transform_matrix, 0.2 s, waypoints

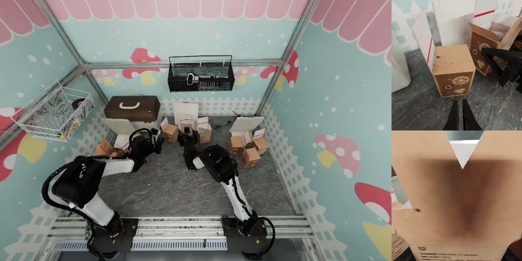R 507 -18 98, 99 13 -3, 13 -99 1, 73. L 438 129 102, 80 -47 -36, -50 -86 1, 3. Camera -55 -76 795, 63 0 -77, 0 -100 0
right matrix: 0.033 0.134 0.990 0.507 0.014 -0.991 0.133 -0.018 0.999 0.010 -0.035 0.098; gripper: 0.073
left matrix: 0.318 -0.504 0.803 0.438 -0.176 -0.863 -0.473 0.129 0.932 0.009 -0.363 0.102; gripper: 0.003

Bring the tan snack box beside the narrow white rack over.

right matrix: 0.031 0.117 0.993 0.499 0.012 -0.993 0.117 -0.019 0.999 0.008 -0.033 0.100; gripper: 0.063
left matrix: 0.320 -0.503 0.802 0.438 -0.175 -0.864 -0.472 0.129 0.931 0.011 -0.365 0.102
